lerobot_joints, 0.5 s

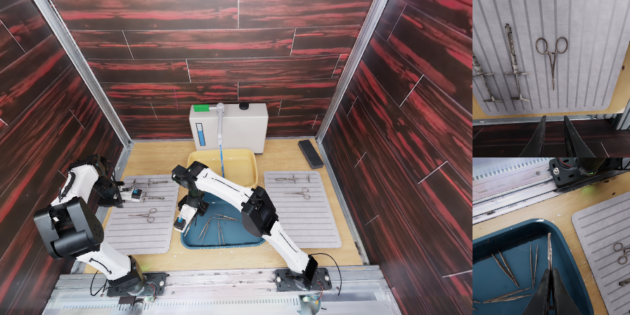R joints 55 136 131 -86 -28 -104, 192 114 121, -40 25 -88, 38 92 9, 7. L joints 21 96 77 -72 2 114, 275 410 124, -1 -4 -100, -100 4 1, 24. Camera -125 -57 894, 63 -1 -77, -3 -100 0
{"right_j1.pos": 55.2, "right_j2.pos": 136.4, "right_j3.pos": 130.6, "right_j4.pos": -85.6, "right_j5.pos": -27.7, "right_j6.pos": -103.9, "right_grip.pos": 7, "left_j1.pos": 21.3, "left_j2.pos": 95.9, "left_j3.pos": 76.6, "left_j4.pos": -71.9, "left_j5.pos": 2.3, "left_j6.pos": 114.4, "left_grip.pos": 25}

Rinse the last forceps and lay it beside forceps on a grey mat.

{"right_j1.pos": 54.9, "right_j2.pos": 137.0, "right_j3.pos": 130.8, "right_j4.pos": -85.8, "right_j5.pos": -28.2, "right_j6.pos": -104.1, "right_grip.pos": 0, "left_j1.pos": 21.3, "left_j2.pos": 95.9, "left_j3.pos": 76.6, "left_j4.pos": -71.9, "left_j5.pos": 2.3, "left_j6.pos": 114.4, "left_grip.pos": 25}
